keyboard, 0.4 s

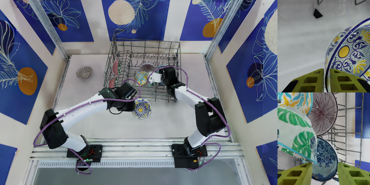R 131 792 612, -20 51 84, 10 -84 54, 30. L -50 801 370, 35 91 21, 93 -32 -17, 5. Camera 960, -1 86 51, 100 1 0

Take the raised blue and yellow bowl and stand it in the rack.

R> d5 r27 s13 k3 e2 j3 L> a49 r86 w32 i21 e1 j1 x5
